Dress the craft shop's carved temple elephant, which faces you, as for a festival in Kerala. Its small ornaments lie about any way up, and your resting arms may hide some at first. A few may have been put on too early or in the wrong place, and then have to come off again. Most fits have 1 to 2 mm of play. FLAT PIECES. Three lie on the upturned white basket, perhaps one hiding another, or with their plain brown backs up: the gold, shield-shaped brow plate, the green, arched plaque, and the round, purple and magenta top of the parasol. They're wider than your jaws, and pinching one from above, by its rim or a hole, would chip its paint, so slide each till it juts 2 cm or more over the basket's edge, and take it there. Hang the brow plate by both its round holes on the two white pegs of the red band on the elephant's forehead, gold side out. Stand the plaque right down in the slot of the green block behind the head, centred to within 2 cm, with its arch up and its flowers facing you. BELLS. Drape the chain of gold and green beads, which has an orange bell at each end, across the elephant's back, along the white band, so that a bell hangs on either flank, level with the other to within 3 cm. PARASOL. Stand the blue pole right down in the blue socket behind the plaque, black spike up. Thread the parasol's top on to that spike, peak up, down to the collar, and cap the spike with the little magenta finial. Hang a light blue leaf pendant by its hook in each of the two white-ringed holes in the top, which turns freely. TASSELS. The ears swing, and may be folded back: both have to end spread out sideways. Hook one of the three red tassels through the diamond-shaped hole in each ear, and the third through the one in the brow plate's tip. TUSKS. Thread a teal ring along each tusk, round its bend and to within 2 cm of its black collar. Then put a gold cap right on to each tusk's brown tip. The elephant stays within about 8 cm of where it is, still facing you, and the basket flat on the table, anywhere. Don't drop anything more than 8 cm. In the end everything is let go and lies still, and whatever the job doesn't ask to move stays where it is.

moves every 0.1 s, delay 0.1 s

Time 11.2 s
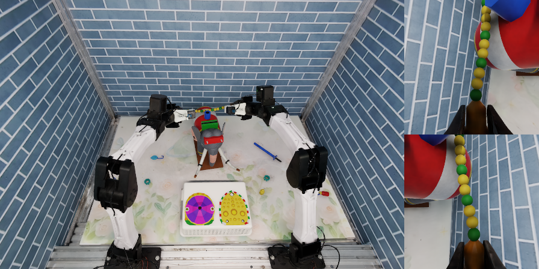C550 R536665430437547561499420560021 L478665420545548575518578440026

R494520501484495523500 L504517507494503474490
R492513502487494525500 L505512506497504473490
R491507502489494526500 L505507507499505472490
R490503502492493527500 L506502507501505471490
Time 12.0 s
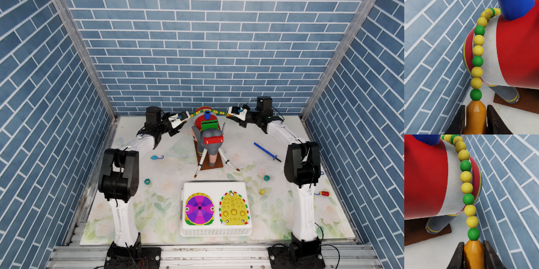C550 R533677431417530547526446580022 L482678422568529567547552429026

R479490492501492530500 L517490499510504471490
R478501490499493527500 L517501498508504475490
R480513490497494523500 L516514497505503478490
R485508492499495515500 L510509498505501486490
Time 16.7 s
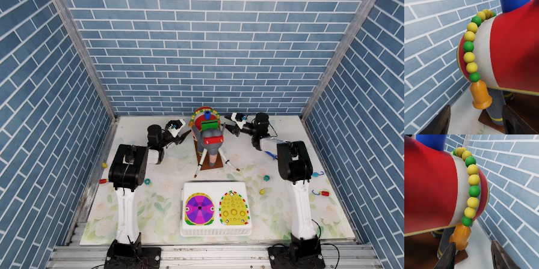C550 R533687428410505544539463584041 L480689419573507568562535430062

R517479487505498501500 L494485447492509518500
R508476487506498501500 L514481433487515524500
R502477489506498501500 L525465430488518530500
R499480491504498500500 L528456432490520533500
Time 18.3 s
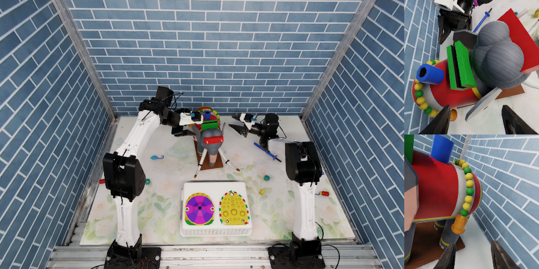C550 R538680425410502543538460583041 L494664396572566521492538408062

R500505501 L507494492500505497500
R500505501 L507495492500505497500
R500504501 L506495493500504497500
R500504501 L505496495500503498500
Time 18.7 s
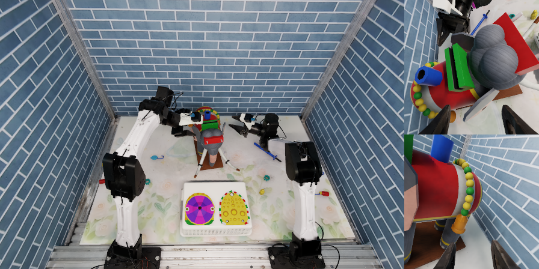C550 R538681425410503543538460583041 L495663395573565519491537408062

R500504501 L503496497
R500504501 L502497499
R500504501
R500504501
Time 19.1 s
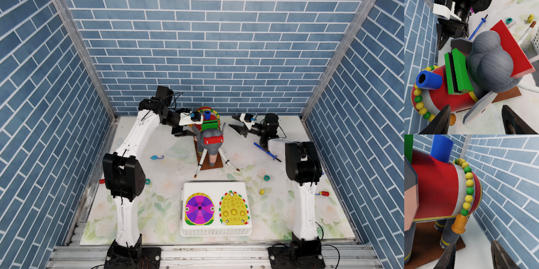C550 R538681425410503543538460583041 L495662394574564518490538408062

R500504501
R500504501
R500503501
R500502501
hold
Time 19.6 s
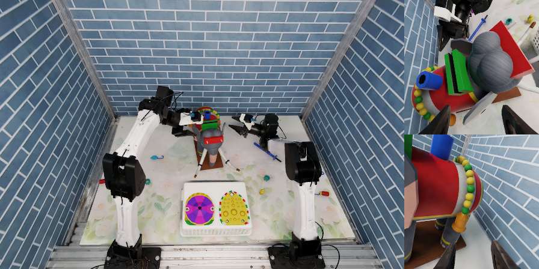C550 R538682425410503543538461584041 L496662394574564518490538408062

hold
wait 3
L499506502502499500500
L498511504503499499500
L491516502503498499500
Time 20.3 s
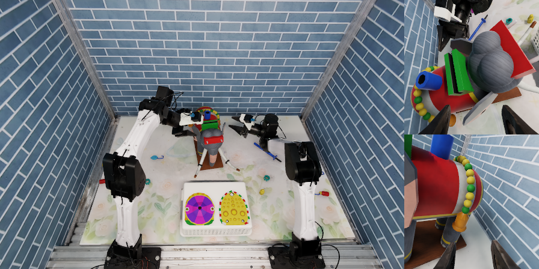C550 R538682425410503543538461584041 L496665394574565518490537408062

L483511500503498500500
L480498492505499499500
L476488487505499499500
L477483482506499499500
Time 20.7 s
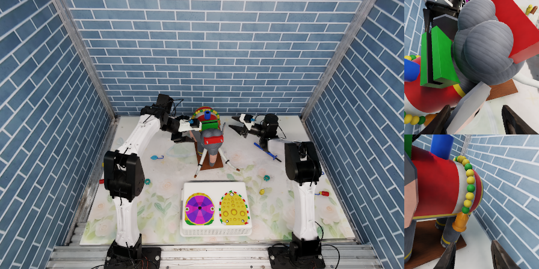C550 R538682425410503543538461584041 L492673393573566516490533406062

L481482481507500498500
L486485479506500498500
L489487480505500498500
L492488482504500498500
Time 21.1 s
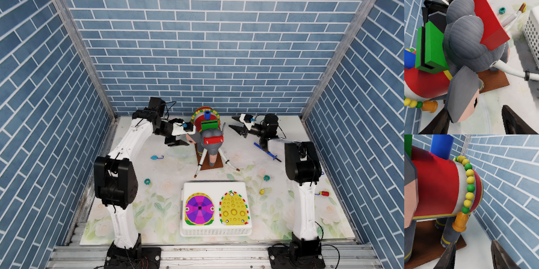C550 R538682425410503543538461584041 L487671387573566518491535407062

L494488484504500498500
L499490489503501498500
L503490493502502498500
L503491495502502498500
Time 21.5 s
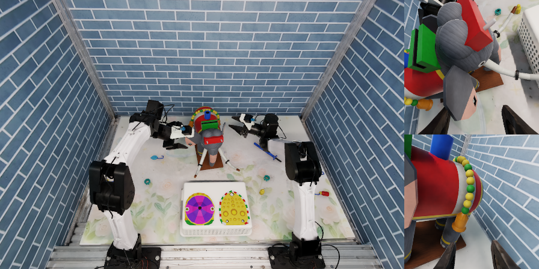C550 R538682425410503543538461583041 L486671384573566518491535407062

L503491496502502498500
L501491496502501499500
L501491497
L500491497
L500491497
L500491497
L500492497
L500492497
L500493498
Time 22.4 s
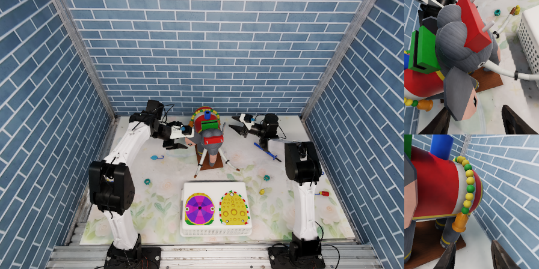C550 R538682425410503543538460583041 L486670383573566518491536407062

L500495499
hold
hold
hold
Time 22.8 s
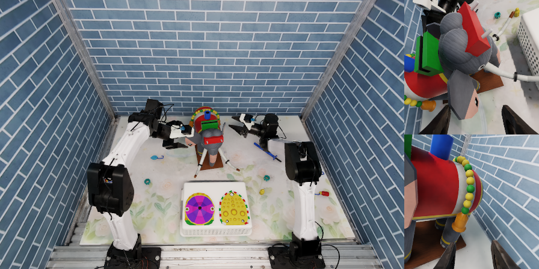C550 R538682425410503543538460583041 L487668383574565518491537407062

hold
R505502499485509503521 L497493501495497500500
R511504498470518506521 L494485501489494499500
R515499483454526508511 L486487499483486500500
R515482471446531510500 L479501495475478501500
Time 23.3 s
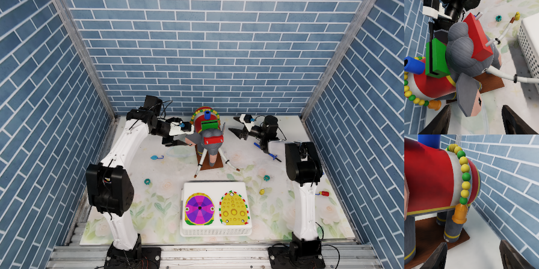C550 R541688424416513553550482585061 L486660383574564520493537407062

R514464462445535511500 L468525488461468502500
R516461460444539510500 L461534484453460503500
R516466462443543510500 L456538480448453503500
R516476464442545510500 L453540477445448504500
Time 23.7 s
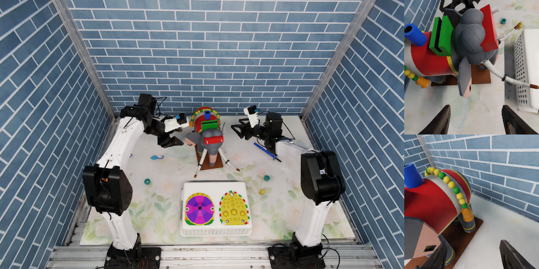C550 R543672414434534567575525562061 L478665380568571517523501403062

R511489469443549509500 L453545477444445506500
R507495470445551508500 L453549479443444507500
R499497471452553508500 L454552478444444508500
R493498473459554508500 L454554478445443509500
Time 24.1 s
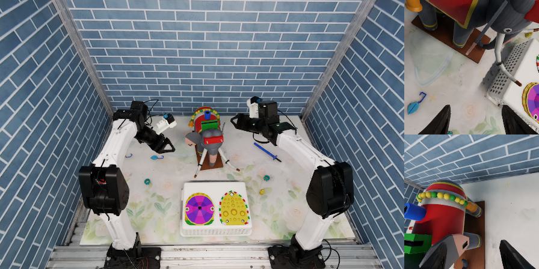C550 R541662409458561567586551507061 L465674374559580511566461436062

R489508480468548508500 L454560477445442510500
R489516484474543509500 L455563476445442512500
R495519487481535507500 L455562475446441514500
R496512490488528506500 L455561474448441516500
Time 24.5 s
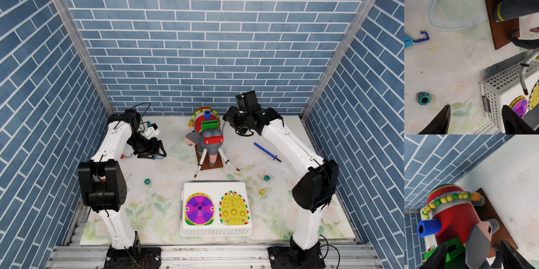C550 R532662405476575562575555462061 L454687370549587500587451501062

R497506493494519504500 L455559474451443517500
R496501495497511503500 L456558474453444518500
R499500497499507502500 L462550478461452517500
R501500499500505501500 L468543480467459515500
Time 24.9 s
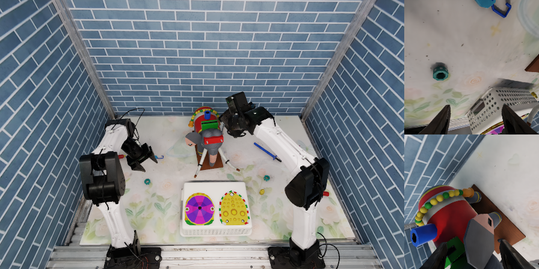C550 R530664403481577561567555450061 L442700366542590488574473561062

R502500499500503500500 L476533483475470512500
L481528485480476510500
L485524486484484508500
L488523485486489506500
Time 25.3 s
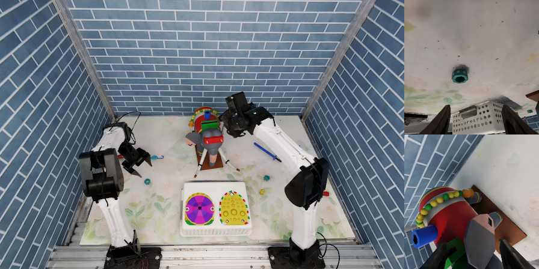C550 R530664403482577561565556449061 L438705365539591485558488581062

L490520486488494505500
L491519486489496504500
L491518487489497504500
L492517487490497504500
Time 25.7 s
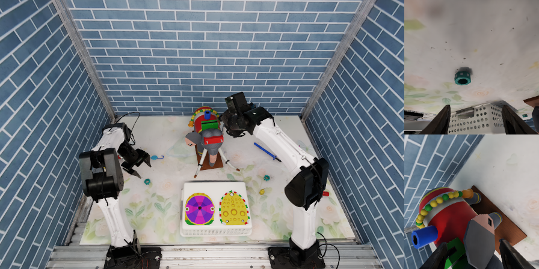C550 R530664403483577561565555448061 L438706365539591485555490583062

L492517487490498504500
L492516487491498503500
L493514488492498503500
L495509490494499502500
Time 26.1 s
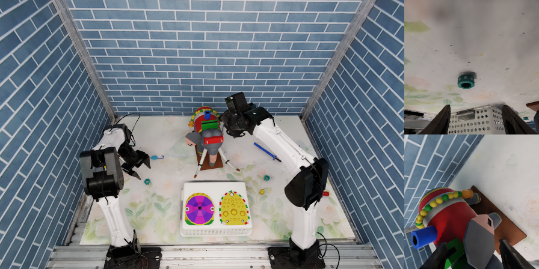C550 R531664403483577561565555448061 L436709363538591480554496584062

L498503495497500501500
L500500498
L501499498
L501499498
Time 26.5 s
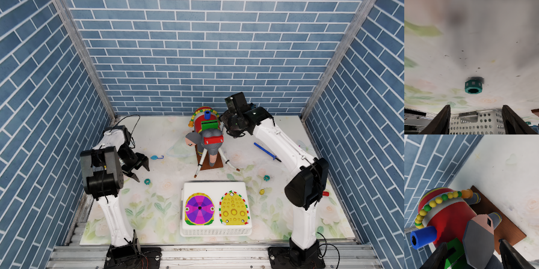C550 R531664403483577561565555448061 L435710362536591479553498584062

L501499499
hold
hold
hold
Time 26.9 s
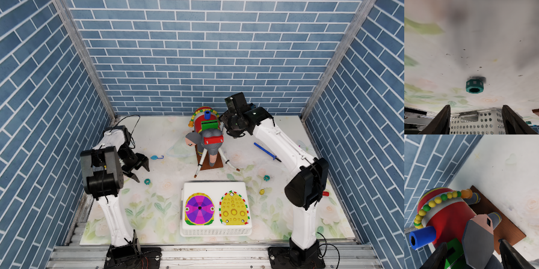C550 R531664403483578561565555448061 L436710362536590478553499585062

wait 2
R499501501502500501500
R498503502504500502500
R503507504504500502500
R508503507505499503500
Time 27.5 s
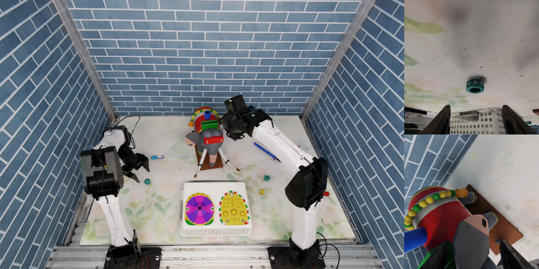C550 R531670402485579559566552447061 L436710361536590478553499585062

R513495506505499503500
R517491503504498503500
R519488500504498503500
R519488498504498502500
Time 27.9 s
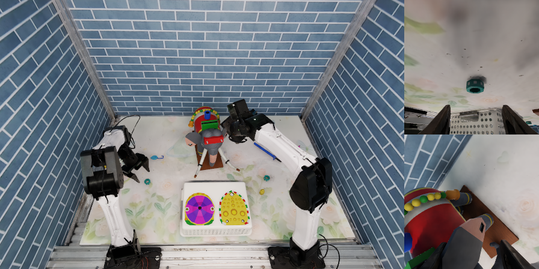C550 R535672401484579559566553447061 L436710362536590478553499585062

R517489496504498502500
R516490495504499502500
R513492495503499501500
R511493496
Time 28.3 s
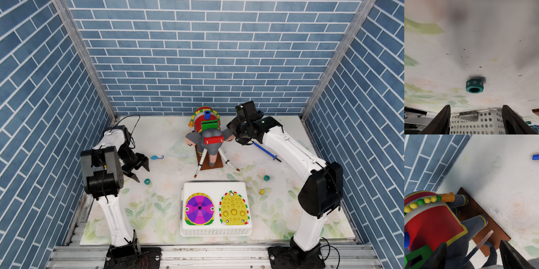C550 R541671398483578560566554448061 L435710362536590478553499585062

R504495500501500501500
R499498502501500500500
R498498503
R498498503
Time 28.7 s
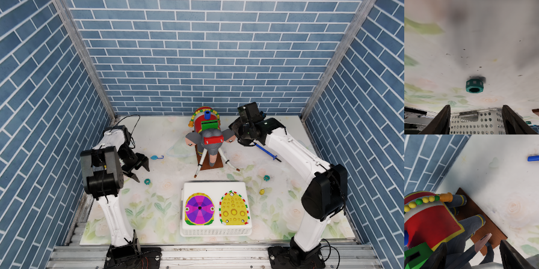C550 R542670397484578561566554448061 L435710362536590478554499584062

R500498504
R500498504
R500498504
R500498504
R499498504
R499498503
R499498503
R499500503
R499501502
R500502501
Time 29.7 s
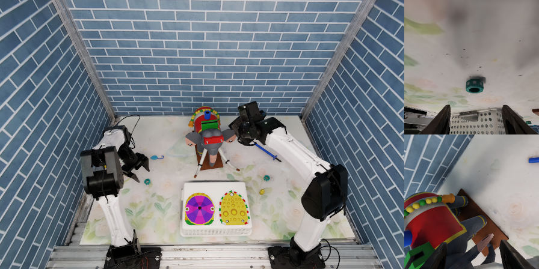C550 R541669398484577562566555448061 L435710362536590478554499584062

R500502501
hold
hold
hold
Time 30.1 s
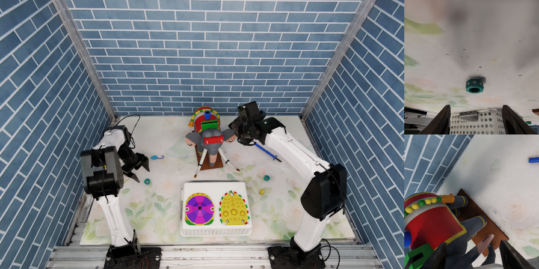C550 R541670398484577561566555448061 L435710362536590478554499584062

hold
hold
R502494501498500499500 L509506503504500500481
R504489502496500499500 L517512506507500499481
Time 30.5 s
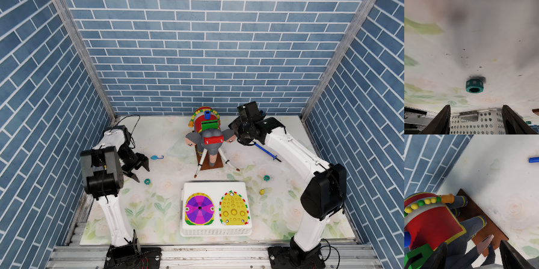C550 R541670398484578561566555448061 L435710362536591478554499584054

R502485503498500499500 L519518502506500498489
R501488502498499500500 L518518500505499498500
R501496497498500499500 L514513500503498499500
R500500495 L511510498501498499500
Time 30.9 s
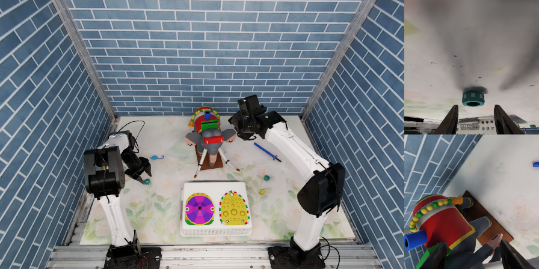C550 R540663401483576562565556449061 L439717360537590478555498584043

R501504494 L503506499501498500500
R502503496 L497506498500497502500
R502502497 L497505498500497501500
R501502498 L499504497
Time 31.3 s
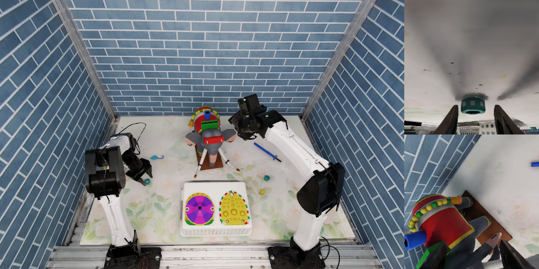C550 R541664400484577561565555448061 L439718360537590479554498584043

R501502498 L500503497
R501502498 L500503497
R501501498 L500502498
R501501498 L500502498
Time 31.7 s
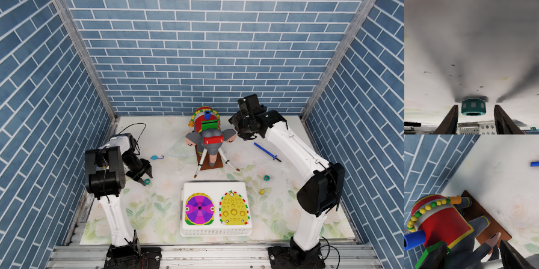C550 R541664400484578561566554448061 L439719360537590478554498584043

hold
hold
hold
hold
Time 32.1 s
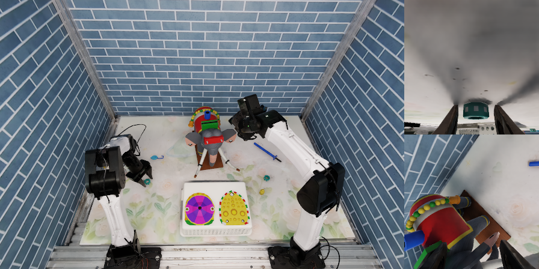C550 R541664399484578561565554447061 L439720359537590478553499585043

L500498501500500501478
L500498500500500501478
L501498500500500500488
L501498500500501500495
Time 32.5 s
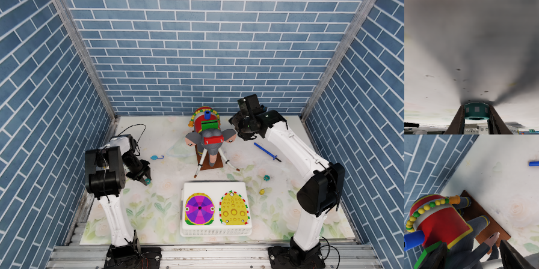C550 R541664399484578561565554447061 L439720359537590478552499585026

L501498500501501500495
L501498500501501500495
L501498500501501500505
hold
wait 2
